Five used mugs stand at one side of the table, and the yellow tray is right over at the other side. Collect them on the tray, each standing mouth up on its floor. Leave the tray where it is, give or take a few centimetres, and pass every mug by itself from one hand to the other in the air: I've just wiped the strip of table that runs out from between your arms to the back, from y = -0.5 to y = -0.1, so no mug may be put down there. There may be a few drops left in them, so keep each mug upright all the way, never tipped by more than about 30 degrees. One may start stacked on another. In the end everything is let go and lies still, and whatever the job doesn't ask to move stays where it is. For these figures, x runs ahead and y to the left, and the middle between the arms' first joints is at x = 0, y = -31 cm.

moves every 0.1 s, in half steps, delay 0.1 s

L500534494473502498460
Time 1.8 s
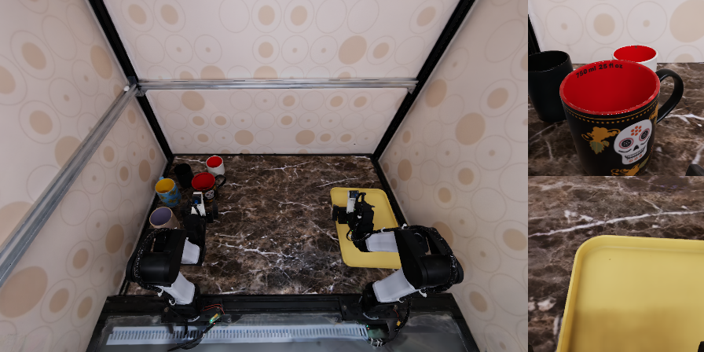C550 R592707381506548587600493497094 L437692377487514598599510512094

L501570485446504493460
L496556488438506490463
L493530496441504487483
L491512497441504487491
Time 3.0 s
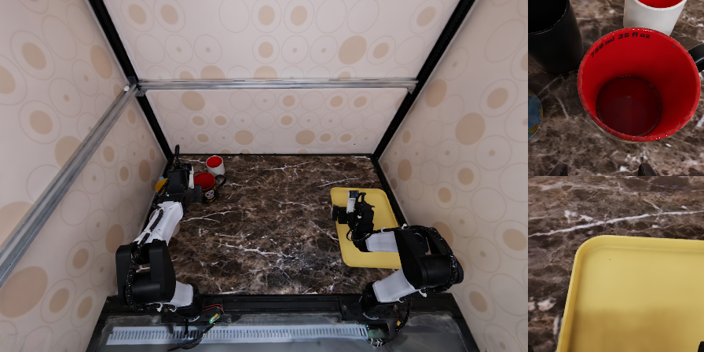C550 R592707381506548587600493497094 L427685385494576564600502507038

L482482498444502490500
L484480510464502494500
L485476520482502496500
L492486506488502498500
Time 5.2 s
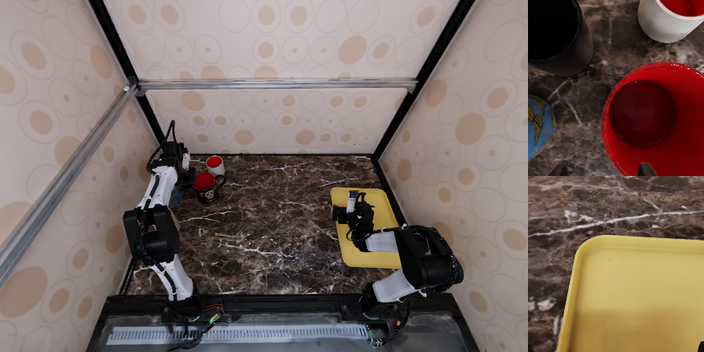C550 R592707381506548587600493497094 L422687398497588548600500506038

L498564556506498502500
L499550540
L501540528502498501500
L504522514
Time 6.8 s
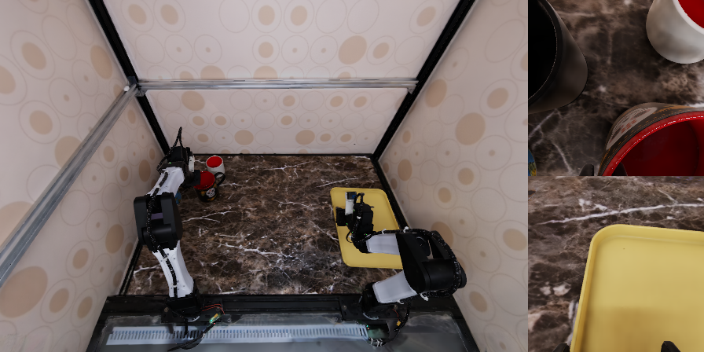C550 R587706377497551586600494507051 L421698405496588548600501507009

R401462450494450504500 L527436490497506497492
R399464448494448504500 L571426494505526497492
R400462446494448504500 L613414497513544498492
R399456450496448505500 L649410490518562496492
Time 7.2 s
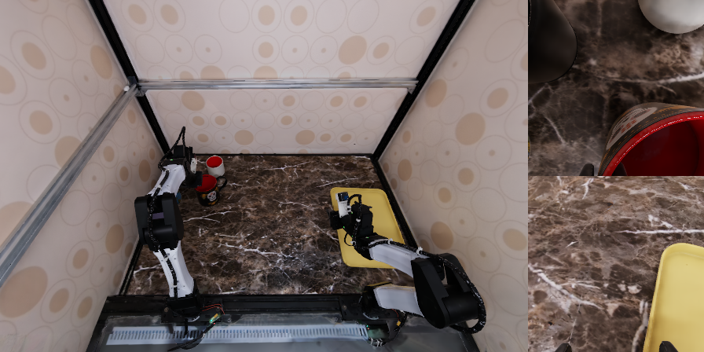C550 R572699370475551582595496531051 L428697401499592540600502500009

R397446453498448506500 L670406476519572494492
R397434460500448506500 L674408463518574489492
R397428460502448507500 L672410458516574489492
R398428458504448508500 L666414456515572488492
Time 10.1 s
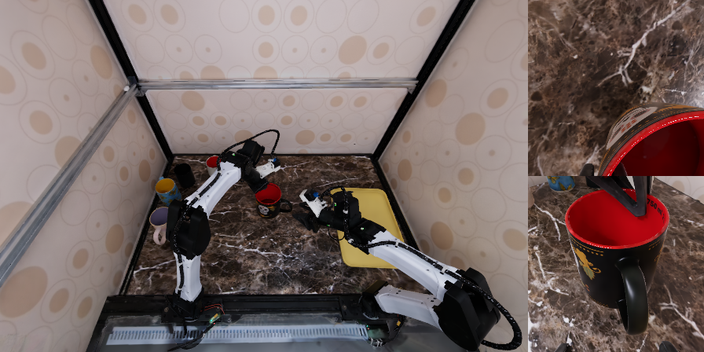C550 R532674355426544551557501582051 L503679385542587526552500415009

L500508500
L500508500
L500508500
L500508500
L500508500
L500508500
R498504499501480498500 L498508499
R496506501501462496500 L498506499
R489506528501464496500 L498508499
R477496549507472498500 L500506500
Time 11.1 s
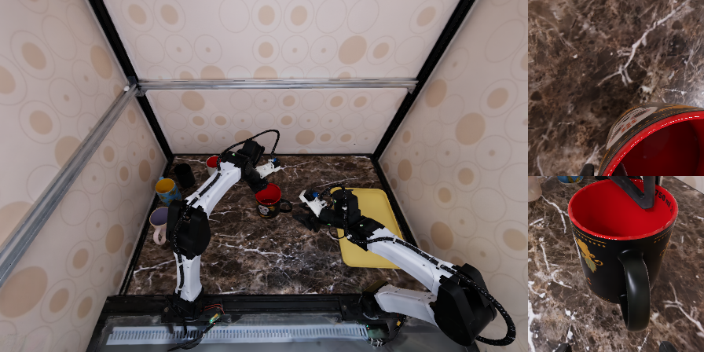C550 R532677357423547543549501587051 L503679385542587526552500415009

R458496551508486503500 L499506502
R449502546509496505500 L499504502
R441506537509500505500 L499504502
R436506536507500504500
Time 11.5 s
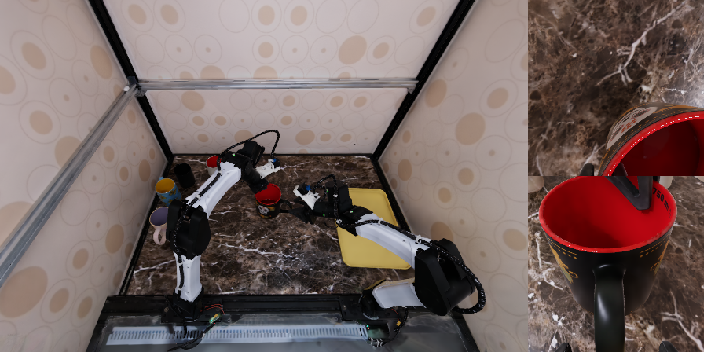C550 R526682363421549538544501590051 L503679384541587525552500415009

R445500532507500504500
R458498530505502504500 L499504502
R476492522505502504500 L499504502
R485486514505502504500
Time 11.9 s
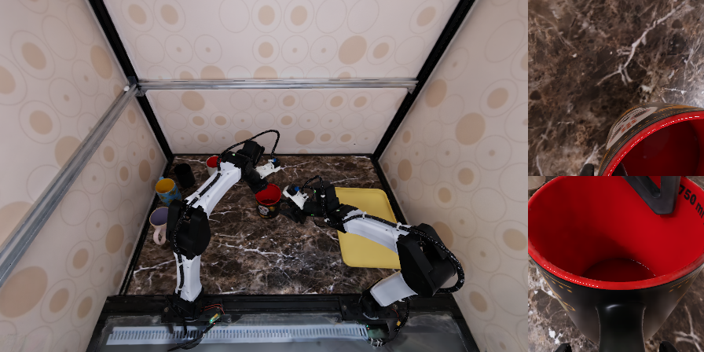C550 R520686365421550536542502591051 L503679384541587525552500415009

R490482511505502504500
R492480512505502504500
R492482512505502504500
R492482512505502504500
R492482512505502504460
R492484510505502504460
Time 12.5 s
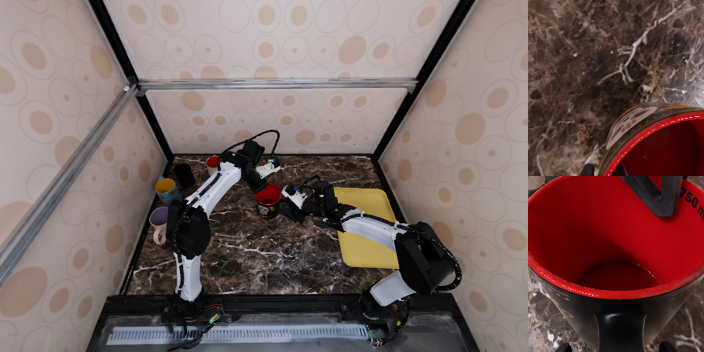C550 R519685366421549536542501591032 L502680384541588525552500415009

R496490507503502503469
R495494503501502503487
R495494503501502503487
R497494501501500503487
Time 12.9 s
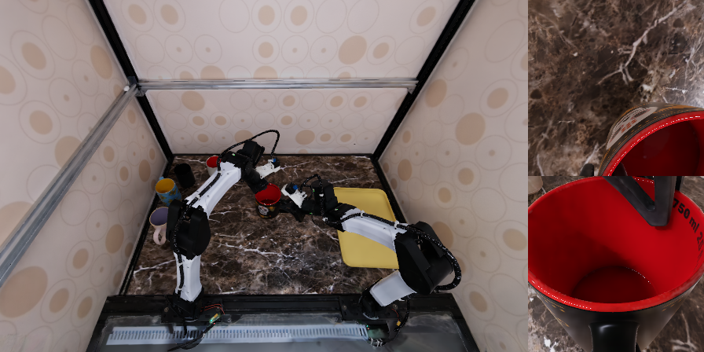C550 R519685367421549537543501590014 L502680385541588525552500415009

R497494501 L499500502498500499531
R497494501 L499500502498498499531
R497492501 L498506493496500501522
R497474503508498507490 L493512483492502506500
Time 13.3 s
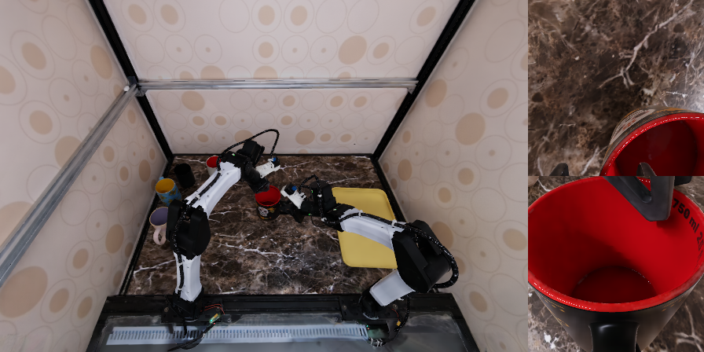C550 R519689366423553536545504589014 L503679385542587526553500415038

R494464504512496508490 L489488477489502507500
R494464504512496508490 L485466474487502506500
R494464506512498508490 L465444505496498501500
R496466507510500508490 L445444532503492497500
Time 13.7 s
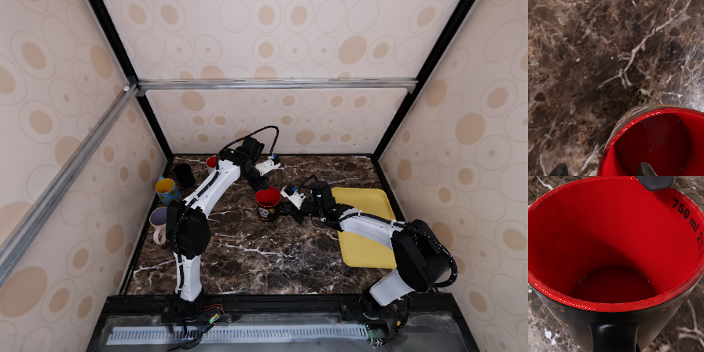C550 R519689366423553536545504589014 L503671385544585528553500415038

R523468508509510505490 L406490562504482495500
R553472507505522504490 L379530584506476496500
R602478502500540500490 L368560587503474497500
R644490504495556496490 L371572586503474497500
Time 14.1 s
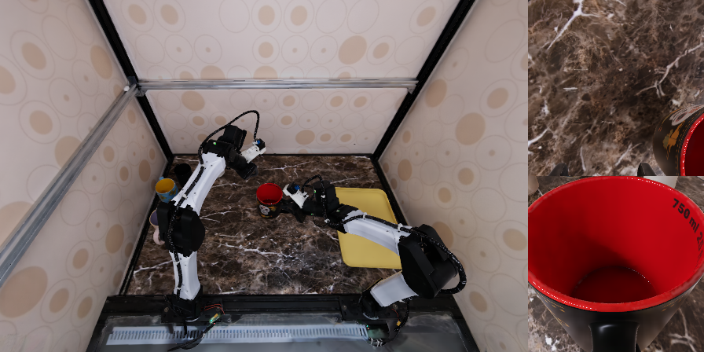C550 R524682366423547543549501587014 L485667398543581540566502425038

R667496505491566495490 L376574583501476496500
R672502502487568494490 L378572582501476496500
R669508499487564494490 L374574581501476496500
R665514498487562496490 L373572578501474496500
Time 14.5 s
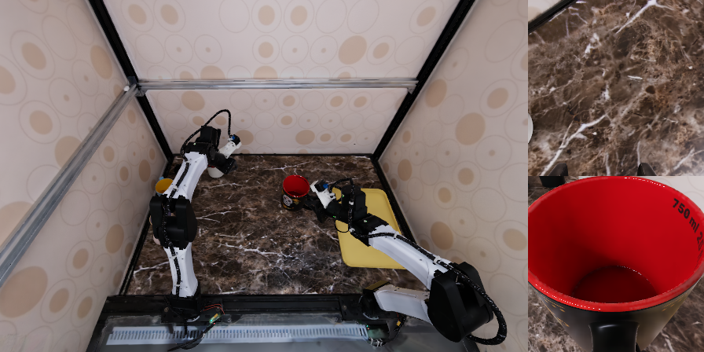C550 R549674367439544566574500568014 L463676412538578549578501438038

R664520502489560496490 L384564569501476498500
R663522503491558497490 L396554565503478499500
R663526510492556497490 L425536549503484499500
R662526514496554499490 L446528535500490500500
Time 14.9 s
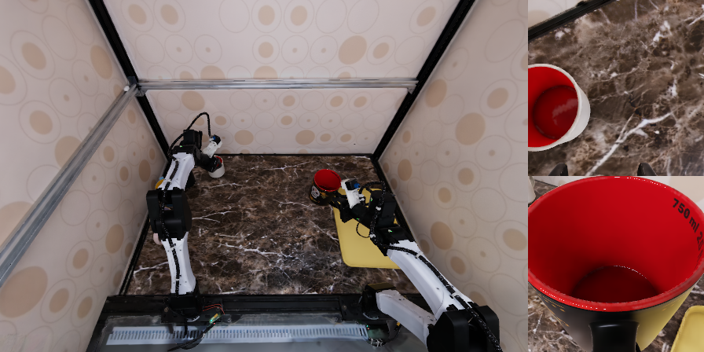C550 R576671368462541583591499542014 L445685422532577555587500450038

R661532517498552499490 L471520518
R658536521503548499490 L487518506
R654540526505544497490 L496518499
R654544532508540496490 L497518497
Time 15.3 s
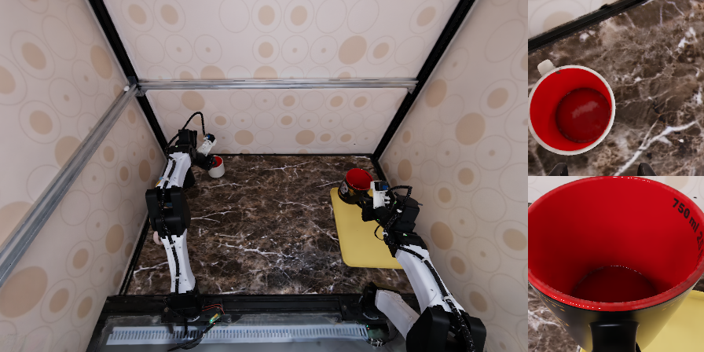C550 R603675370489541591599500512014 L442685424531576557588500452038

R639556527503536497490 L497518497
R621562521501530498490 L497518497
R586560514496522501490 L497518497
R559558507493514502490 L497514497
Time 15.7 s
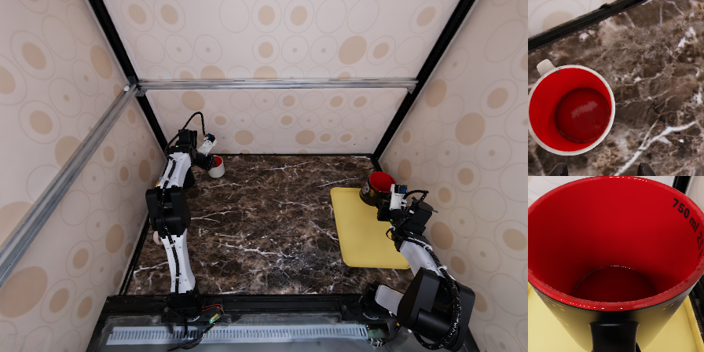C550 R623685373506543590600501493014 L442687425531577556588499452038

R530540504494508500490 L497508497
R516528501 L497502497
R508520501 L497498497
R508520501
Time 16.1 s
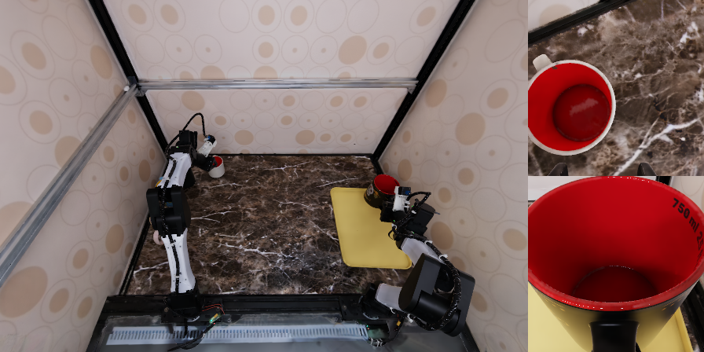C550 R626687373508543590600501490014 L442688424531578555588499452038

R506522500
R507524498
R507522498
R505518497
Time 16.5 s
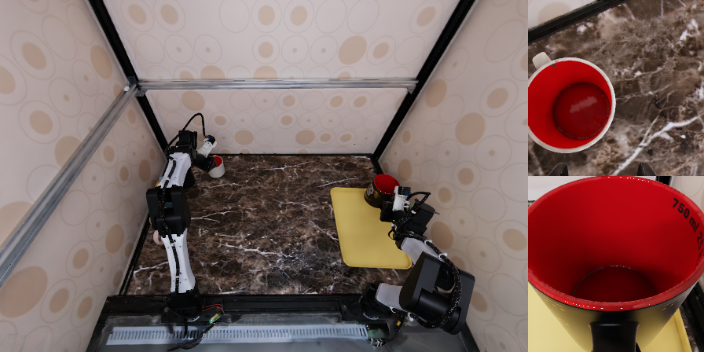C550 R627689373508544589600501491014 L442688424531578554587499452038

R505508497
R504502499
R504500499
R504500499
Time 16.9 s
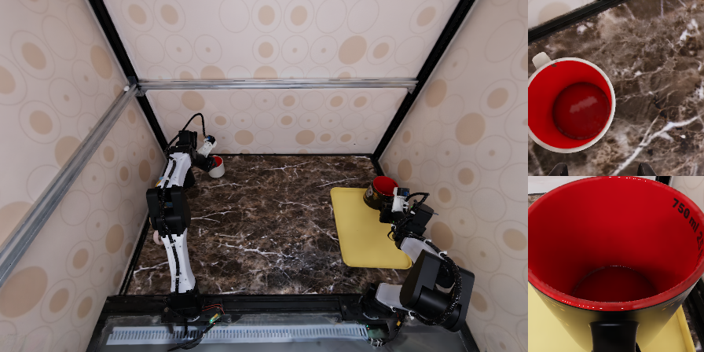C550 R627690373508545589600501490014 L442688424531578554587499451038

hold
hold
hold
hold
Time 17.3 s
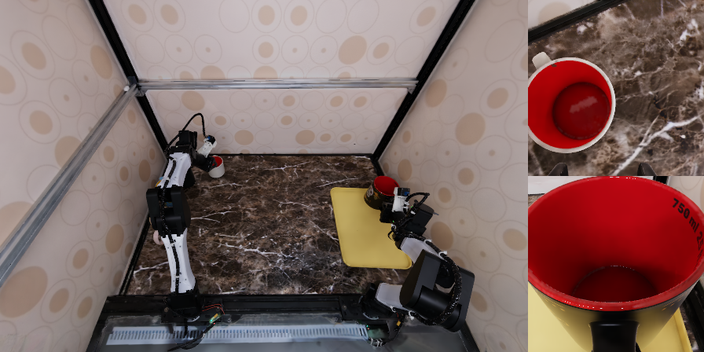C550 R627690373509545589599500490014 L442688424531578554587499451038

hold
R503502505507500498490 L507512517502498501500
R506504508512500496490 L514524534504496501500
R506524508512500496490 L523548552
R503536505509500497490 L530572561
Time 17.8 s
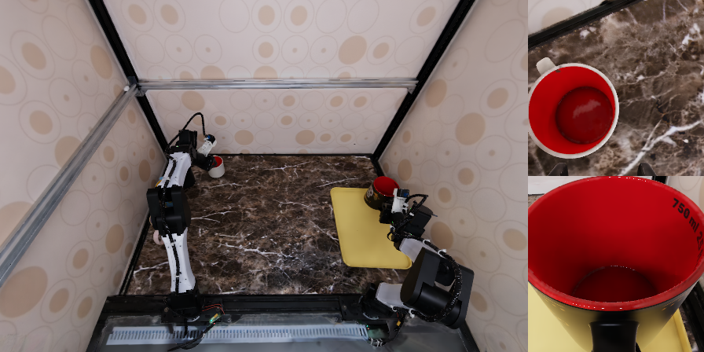C550 R628693373510543590599499489014 L442689427531577556588500452038

R499542502506500500490 L536582556498498499500
R497542501504500499490 L534578549
R499532502504500501490 L525556538500498500500
R499524502502500501490 L517538531
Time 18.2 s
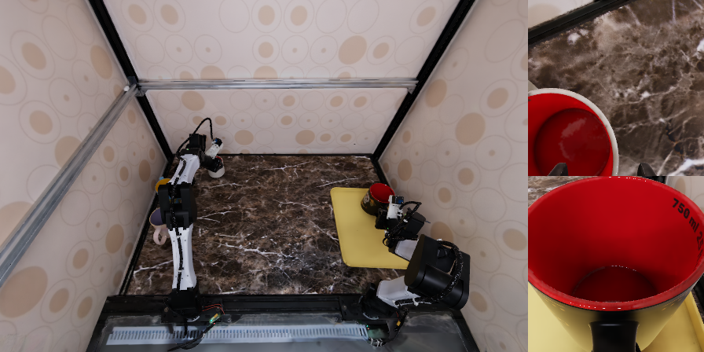C550 R627703372510545589599500489014 L447702434532578554587498451038

R499514502501500503490 L512518521
R495516496496500505490 L510510516
R496516494494500506490 L507508511
R494516494494500506490 L508510509
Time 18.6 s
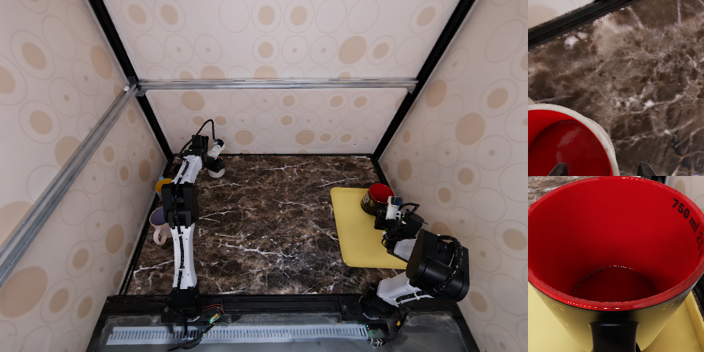C550 R628703373510543590599499489014 L447702436532577555587499451038

R494516494494500506537 L506512508
R494516494494500506537 L506512506
R489528488489498509528 L506512506497500501462
R480556477475496517500 L505510504497500501462
